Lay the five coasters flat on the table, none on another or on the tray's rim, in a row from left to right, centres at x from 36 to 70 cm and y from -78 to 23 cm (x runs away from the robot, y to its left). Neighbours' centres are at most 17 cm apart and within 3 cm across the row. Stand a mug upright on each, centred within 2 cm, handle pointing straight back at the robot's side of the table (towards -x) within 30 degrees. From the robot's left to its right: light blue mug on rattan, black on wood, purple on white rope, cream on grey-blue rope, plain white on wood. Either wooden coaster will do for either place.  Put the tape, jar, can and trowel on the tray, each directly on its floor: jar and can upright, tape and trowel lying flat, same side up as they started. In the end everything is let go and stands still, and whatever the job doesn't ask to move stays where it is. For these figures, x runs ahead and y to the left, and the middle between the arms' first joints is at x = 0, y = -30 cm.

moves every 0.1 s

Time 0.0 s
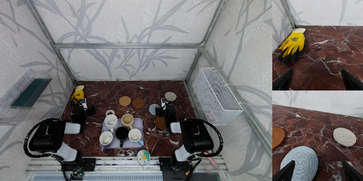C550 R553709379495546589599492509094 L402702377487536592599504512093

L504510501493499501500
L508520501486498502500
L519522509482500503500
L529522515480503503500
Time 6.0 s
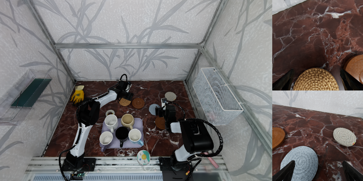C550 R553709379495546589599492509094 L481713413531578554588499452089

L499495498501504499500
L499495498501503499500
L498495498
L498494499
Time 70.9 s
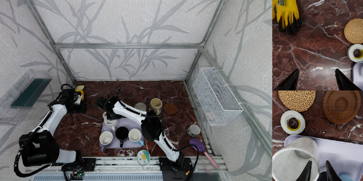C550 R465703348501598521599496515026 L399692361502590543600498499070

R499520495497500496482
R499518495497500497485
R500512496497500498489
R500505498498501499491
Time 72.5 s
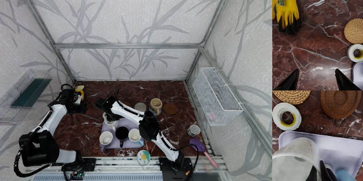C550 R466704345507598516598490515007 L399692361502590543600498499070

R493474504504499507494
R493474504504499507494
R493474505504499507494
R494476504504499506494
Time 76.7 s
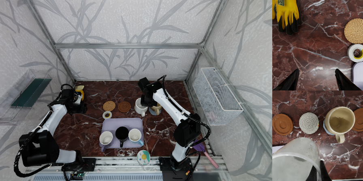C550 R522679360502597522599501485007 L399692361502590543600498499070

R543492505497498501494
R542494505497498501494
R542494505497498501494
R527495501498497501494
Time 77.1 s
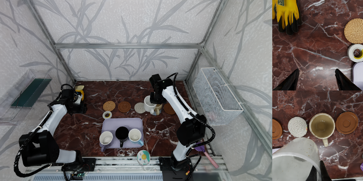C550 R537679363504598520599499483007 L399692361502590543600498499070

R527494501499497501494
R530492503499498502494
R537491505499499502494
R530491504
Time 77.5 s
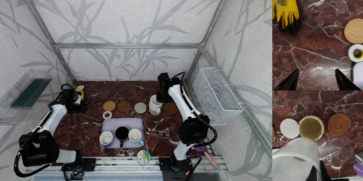C550 R548678365505598518598499482007 L399692361502590543600498499070

R529489506501500501494
R529489508501499502494
R535490510501500502494
R529493508
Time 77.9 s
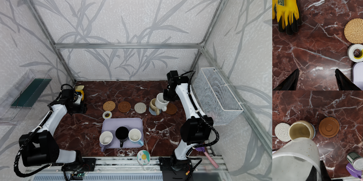C550 R557676366505598520598499481007 L399692361502590543600498499070

R528499511500501501494
R529504514500500500494
R534505519500501501494
R531504518501502501494
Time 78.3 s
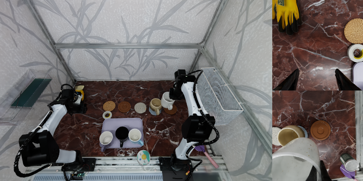C550 R570676369507598519597497477007 L399692361502590543600498499070

R529509520502502500494
R526516520502501499494
R529522522502501498494
R525522520
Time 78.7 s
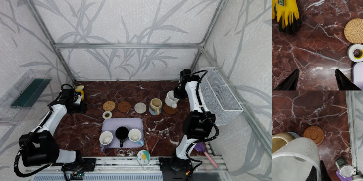C550 R578680374510597521597496475007 L399692361502590543600498499070

R521532517500502499494
R514539514
R509543513498501500494
R507537512
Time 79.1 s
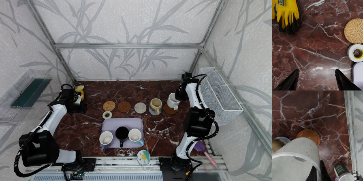C550 R583690376512598518596493474007 L399692361502590543600498499070

R504531511499500501494
R503525507
R502523504499500501494
R501522501
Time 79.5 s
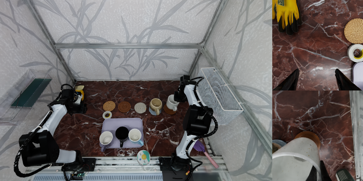C550 R583696378512598518596493474007 L399692361502590543600498499070

R501519501498501502494
R500518501
R500517501498501502494
R500518500498500502494
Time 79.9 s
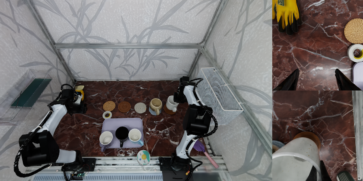C550 R583699378512598517596493474007 L399692361502590543600498499070

R500519499497500502494
R500517499497501502494
R500513499498501502494
R500511500498501502494
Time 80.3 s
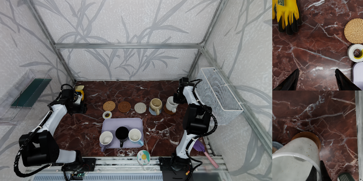C550 R583702377511598517596493474007 L399692361502590543600498499070

R501509499
R500508499498501502494
R500508499498501502494
R500508499
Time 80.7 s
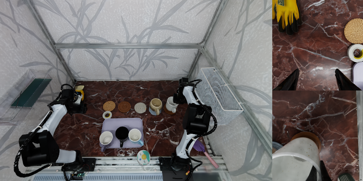C550 R583703377511598516596493474007 L399692361502590543600498499070

R501506499
R500503499
hold
hold
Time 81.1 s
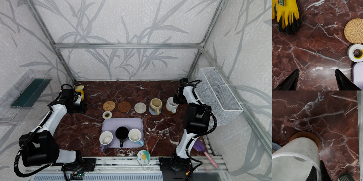C550 R583704377511598515596493474007 L399692361502590543600498499070

hold
hold
R500500502501500501494
R500501505503500500494
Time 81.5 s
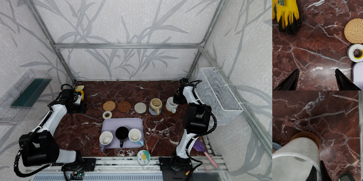C550 R583704377510598515596494473007 L399692361502590543600498499070

R501503504
R501504503
R500503500500499500494
R500503498
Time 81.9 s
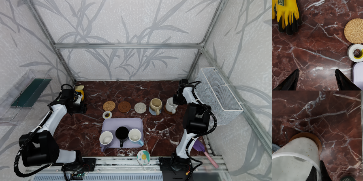C550 R583706377510598516596494473007 L399692361502590543600498499070

R500503497499500500494
R500502498499500500532
R500502497499500500532
R501502497499499500523
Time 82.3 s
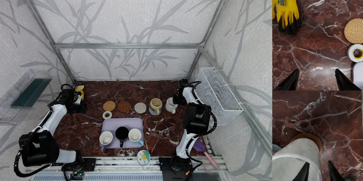C550 R583706378509598517596495473038 L399692361502590543600498499070

R501502496
R502502495
R501502494
R501502494
R501502495
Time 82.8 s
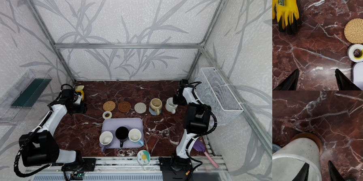C550 R583706378509598516596496473038 L399692361502590543600498499070

R501500497
R500499498
R500499498
hold
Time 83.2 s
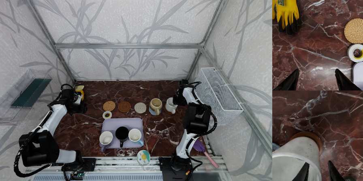C550 R583707377509598515596496474038 L399692361502590543600498499070

hold
hold
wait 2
R500492494497501500500 L507502490497503501500
R498486487494501500500 L514504479495505501500
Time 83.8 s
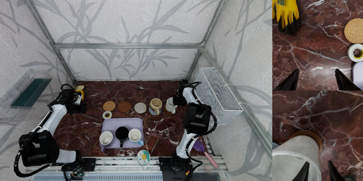C550 R582707375508599513597495474038 L399692360503591542600498499070

R499476489495501500500 L523504469494510501500
R499468495 L530503463495514502500
R500467499 L529501467496514502500
R500471504502500499500 L530502467497515503491
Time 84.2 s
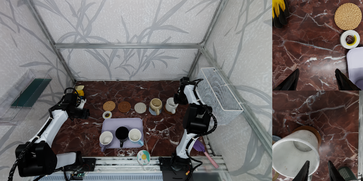C550 R582700374508599510596495474038 L407692352506592539599498489070

R501476507504500499500 L530503467497515503491
R501479511506500499500 L531504465497516503482
R501484509505501499500 L531503465498516503482
R500487507504500499500 L531502466498516503483
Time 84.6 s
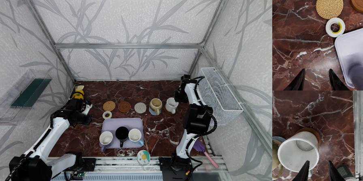C550 R583695376509599512596495474038 L418692341511592537596501470044

R500490505503500499500 L531503466498516503492
R500491504 L530503466498516503500
R501491505503501499500 L530504464499515502500
R501491505503501499500 L527504466499513502500
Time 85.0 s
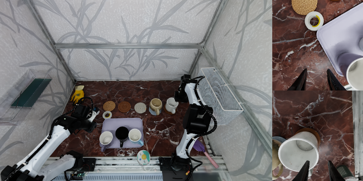C550 R583695376509599513596494474038 L430692331518592535587502451039

R501492505 L518504474499508501500
R500495503 L513504480498506500500
R500498501 L511505483498504500500
L512504483499505499500
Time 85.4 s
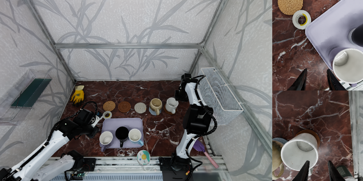C550 R583693377510598515596494474038 L435692324521592534582502443039

L512504484499505499500
L509503487499504499500
L507503489499503500500
L506503491499503500500
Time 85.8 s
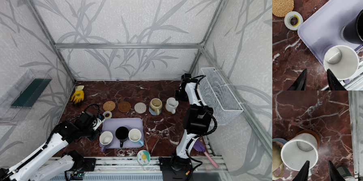C550 R583693377510598515596494473038 L439692321525591533579500438039

L506503491
L505503491499502500500
L505504491499502500500
L502504494
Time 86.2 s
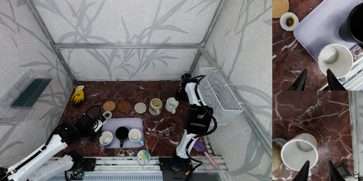C550 R583693377510598515596494473038 L441692318527591532577499436039

L501503496
L500503498
L500503498
L500503498
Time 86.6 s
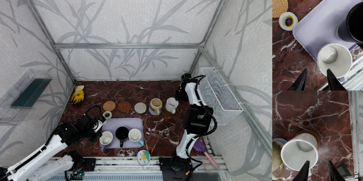C550 R583693377510598515596494473038 L441692318527591532577499436039

L500503498
L499502498
L499502499
hold
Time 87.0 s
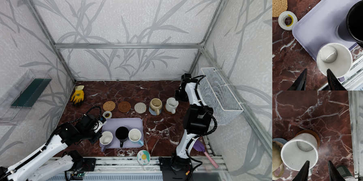C550 R583693377510598515596494473038 L441693318527591532577499436039

hold
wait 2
L506503507503501498500
L511507514505501496500
L514516518506501496500
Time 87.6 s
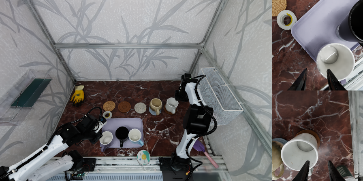C550 R583693377510598515596494473038 L441695318527591532577500436039

L516520521506501495500
L514521519505500497500
L512518517504500497500
L507512511502500498500
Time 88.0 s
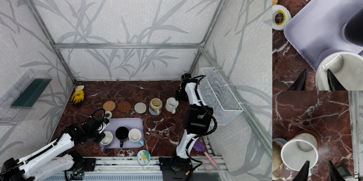C550 R583693377510598515596494473038 L443705321526592531577500436039

L503508506501501499500
L503503504
L503500504
L503498504502501499491
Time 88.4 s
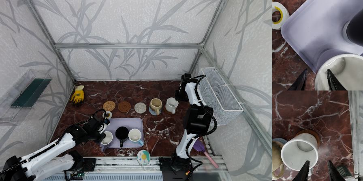C550 R583693377510598515596494473038 L443706321525592530577500436037

L503498505502501499491
L503498505502501498482
L502498505502500499482
L502498503501501499484
